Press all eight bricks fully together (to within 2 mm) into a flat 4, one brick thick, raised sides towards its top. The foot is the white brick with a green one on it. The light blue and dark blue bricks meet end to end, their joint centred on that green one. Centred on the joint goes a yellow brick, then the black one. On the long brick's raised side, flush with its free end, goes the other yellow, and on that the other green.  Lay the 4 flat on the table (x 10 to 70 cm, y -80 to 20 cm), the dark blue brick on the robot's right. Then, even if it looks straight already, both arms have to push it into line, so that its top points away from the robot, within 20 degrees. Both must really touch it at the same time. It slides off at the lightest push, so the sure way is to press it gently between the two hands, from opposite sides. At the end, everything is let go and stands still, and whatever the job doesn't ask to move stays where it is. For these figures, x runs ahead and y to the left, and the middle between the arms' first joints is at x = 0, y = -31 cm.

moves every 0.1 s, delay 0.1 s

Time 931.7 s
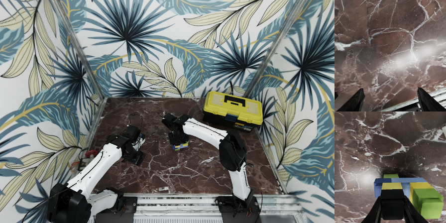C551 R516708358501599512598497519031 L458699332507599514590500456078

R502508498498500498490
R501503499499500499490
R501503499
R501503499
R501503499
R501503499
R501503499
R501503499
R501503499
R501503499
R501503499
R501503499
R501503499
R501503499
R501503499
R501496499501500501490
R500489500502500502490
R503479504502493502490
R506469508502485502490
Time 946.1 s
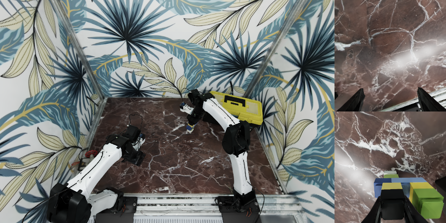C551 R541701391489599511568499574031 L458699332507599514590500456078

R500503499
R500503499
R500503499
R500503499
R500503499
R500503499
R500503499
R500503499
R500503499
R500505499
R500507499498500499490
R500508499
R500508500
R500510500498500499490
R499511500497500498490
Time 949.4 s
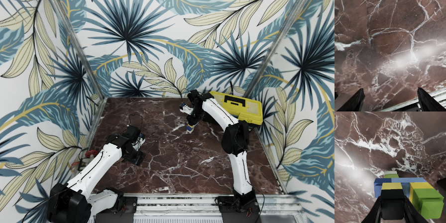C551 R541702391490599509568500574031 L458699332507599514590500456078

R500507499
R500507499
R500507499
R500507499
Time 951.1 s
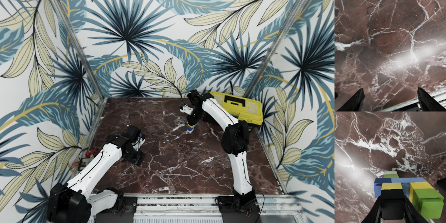C551 R541702391490599510568500574031 L458699332507599514590500456078

R500493499
R500493499
R500493499
R500493500
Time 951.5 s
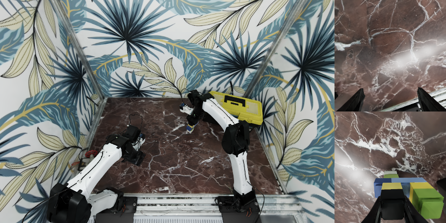C551 R541702391489599510568500574031 L458699332507599514590500456078

R500494500
R500494500
R500494500
R500494500
R499494501
R499494501
R500494501
R500494502
R500495502
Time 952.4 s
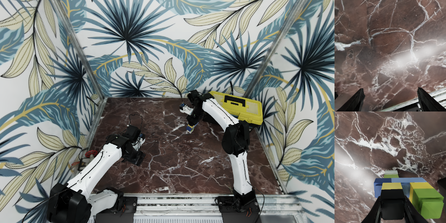C551 R541701390490599510567500574031 L458699332507599514590500456078

R500497502
R500498502
R500499502
R500499502
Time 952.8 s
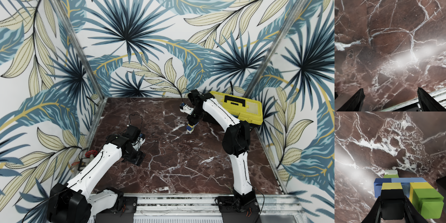C551 R541701390489599510567500574031 L458699332507599514590500456078

R499502502
R499506502499500499490
R499508502
R499508502
R500509502
R500509502
R500509502
R500509502
R500509502
R500509502
R500509502
R500508501
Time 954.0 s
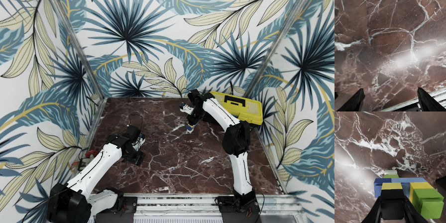C551 R541701390489599510567499574031 L458699332507599514590500456078

R500507501
R500504501
R500502500
R500502500
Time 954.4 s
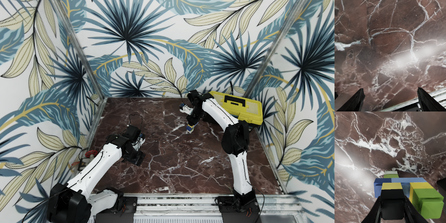C551 R541702391490599510567500574031 L458699332507599514590500456078

hold
R500502500
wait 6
R500503500
R500504499
R500506499498500499490
R500508499
R500512499
R501515498497500499490
R501515498497500499490
R501516498496500498490
R501517498496500498490
R501517498496500498490
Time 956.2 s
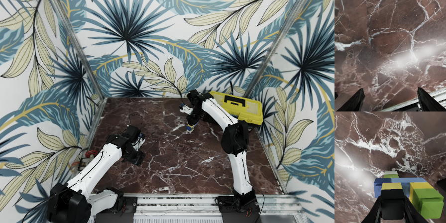C551 R541703391490599509567500574031 L458699332507599514590500456078

R501514497497500499490
R501508497498500499490
R501502497499500500490
R501502497
R501503497
R501503497
R501503497
R501503497
R501503497
R501503497
R501503497
R501503498
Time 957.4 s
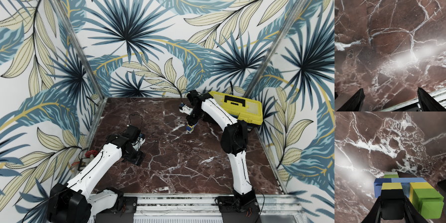C551 R541703391490599509567500574031 L458699332507599514590500456078

R501503498
R501503498
R501503498
R501503498
R501496499 L495503511498504495481
R500489500500500500490 L490505521495509490481
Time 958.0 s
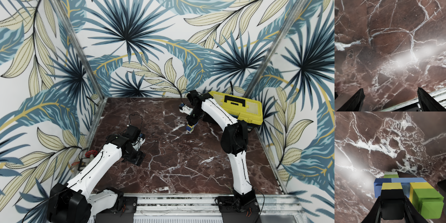C551 R541703391490599509567500574031 L458699332508599514590499456070

R497486498499497503490 L486506533493512487469
R493484497499495506490 L490503540494516486479
R490481495499493508490 L494500540496518485489
R485478493499491511490 L494500539496518485479
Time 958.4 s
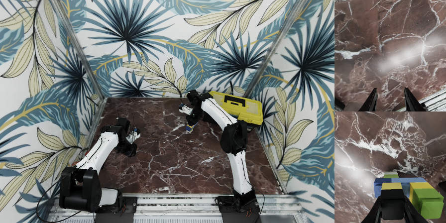C551 R539703390488599507566503575031 L451702344518598504587486452040

R481475493499489513490 L493502536495517486479
R479472492499487515490 L491503534493516486489
R483474494500489513490 L496502520494513489500
R479475490499487514490 L496504518492513488480
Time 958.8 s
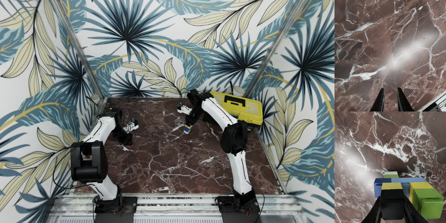C551 R535700388478597503558511581031 L446704359528596497578475443020

R474475487499485516490 L495506518489515486480
R476475489500487515490 L495507517489512487494
R472475487500485517490 L497512507491508490500
R466473484500483519490 L503512495493506492500
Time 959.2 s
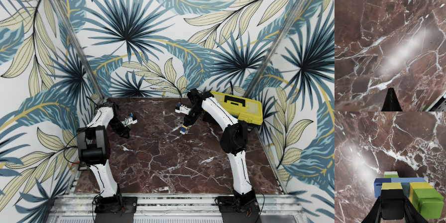C551 R530698386467594498548518586031 L442708367534593488570466437000

R459472480500480522490 L506506494495504494500
R455472478500478523490 L505504497496502495500
R453474477501478524490 L505501496497501496500
R453477477501478524490 L505500497497500496500
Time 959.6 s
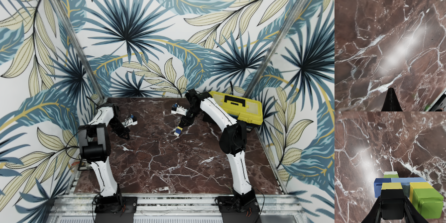C551 R520695381453588490529526592031 L442709367535592485567464436000

R453479476501478525490 L505500496497500496500
R453482476501478525490 L505500496497500496500
R454484476501478526490 L504500496497500496500
R454484476501479526490 L502500497497500497500
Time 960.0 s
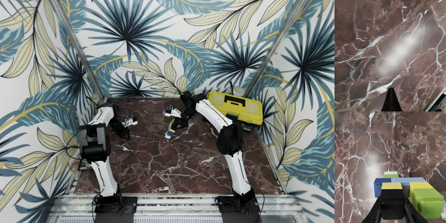C551 R508694375440578480505529596031 L443709366538591484567462436000

R455484476500479527490 L501500498
R456483476500480527490
R457482477501480528490
R457478479502481529490
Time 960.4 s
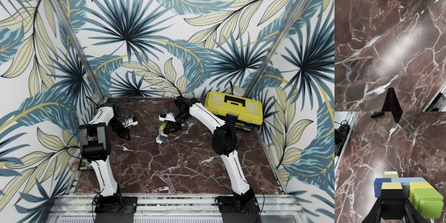C551 R496697369432565467483530594031 L443709366539590482566459437000

R458478480503482531490
R460481480502482531490
R463486480502483531490
R464490482501484532490
